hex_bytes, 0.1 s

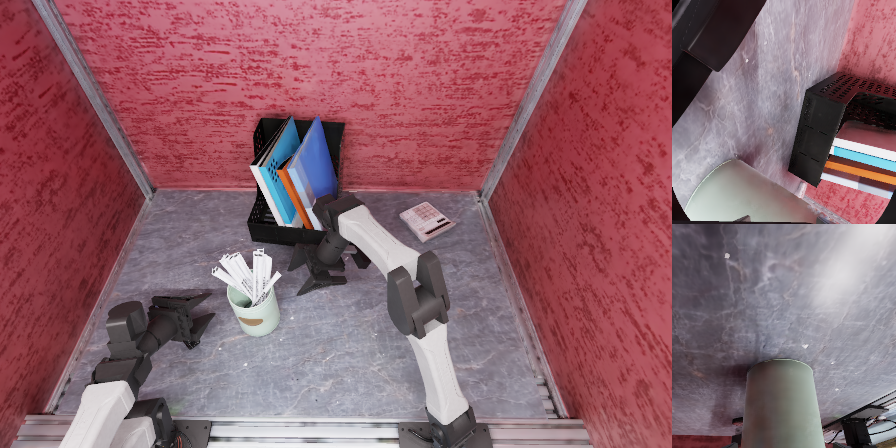R -90 760 448, -45 86 -23, 38 -5 -92, 74. L -292 768 380, 28 49 82, -7 -84 53, 52. Camera 887, 1 77 64, 100 -1 0

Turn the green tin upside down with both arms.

8037FA80F8048018070137F47E380580E7F88024BE
